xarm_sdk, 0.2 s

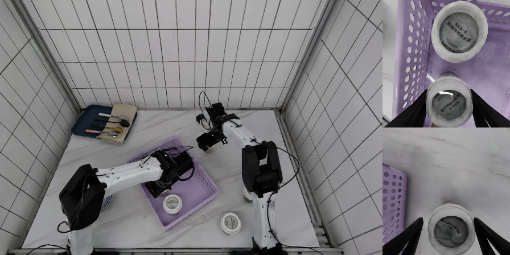R 480 -139 67, 31 26 -92, 63 -78 -1, 91. L 265 66 66, 25 24 -94, 67 -74 -1, 72. Camera -116 -62 889, 64 0 -77, 0 -100 0
right.set_servo_cartesian([480.4, -139.3, 67.0, -179.5, -23.5, 38.7])
right.set_gripper_position(840)
left.set_servo_cartesian([264.9, 65.6, 66.1, -179.1, -20.2, 41.9])
left.set_gripper_position(664)

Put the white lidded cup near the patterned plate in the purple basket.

right.set_servo_cartesian([480.2, -139.3, 66.9, -179.5, -23.5, 38.7])
right.set_gripper_position(793)
left.set_servo_cartesian([264.9, 66.5, 65.7, -179.1, -20.2, 41.9])
left.set_gripper_position(798)
